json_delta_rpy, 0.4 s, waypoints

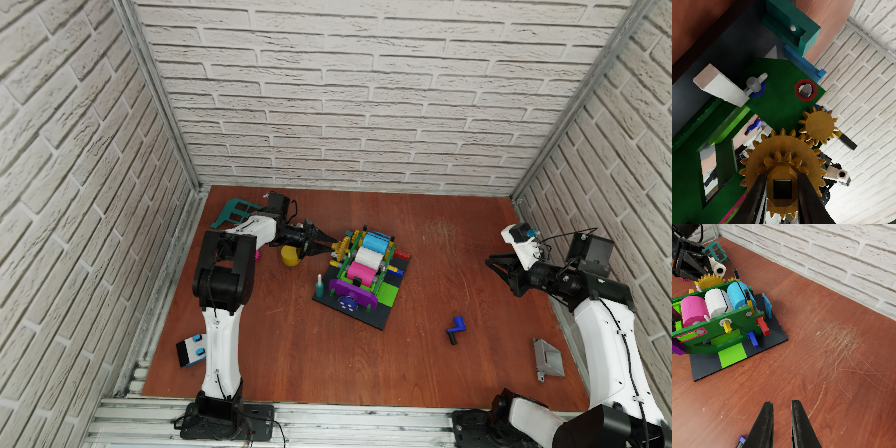R 305 -284 251, 64 54 -54, 64 -76 0, 15. L 429 89 112, 1 -95 -32, 61 -25 75, 22. Camera -111 93 905, 61 -2 -79, 2 -100 4

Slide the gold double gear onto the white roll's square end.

{"right": {"position": {"x": 0.2, "y": -0.1, "z": 0.1}, "rotation": {"roll": 0.0, "pitch": -0.1, "yaw": 0.0}}, "left": {"position": {"x": -4.4, "y": -11.9, "z": -0.5}, "rotation": {"roll": -1.1, "pitch": -4.0, "yaw": 0.2}, "grip": 0.11}}
